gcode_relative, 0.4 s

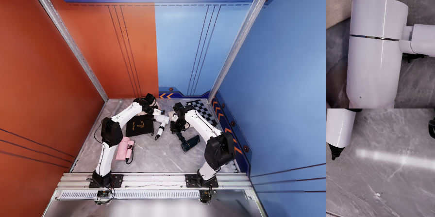R 275 -132 137, -9 33 -94, 0 -94 -34, 0. L 445 -1 104, 19 -40 -90, -94 19 -28, 85. Camera -54 -64 793, 65 0 -76, 0 -100 -1

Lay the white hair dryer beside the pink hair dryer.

T2 G91 G1 X-1.2 Y-7.6 Z-39.7 A2.8 B-2.7 C-2.2 S84.9
